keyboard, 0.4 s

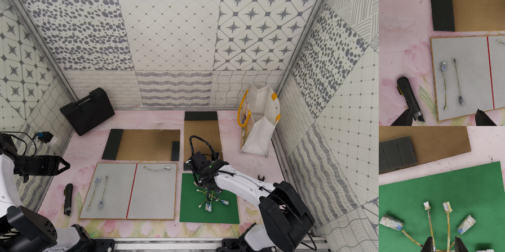R 101 822 357, 15 93 33, 97 -7 -23, 23. L -479 667 352, 25 87 42, 97 -22 -11, 63. Camera 896, 0 77 63, 100 0 0

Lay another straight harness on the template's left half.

R> d4 f20 s2 k4 e1 l3 L> x1
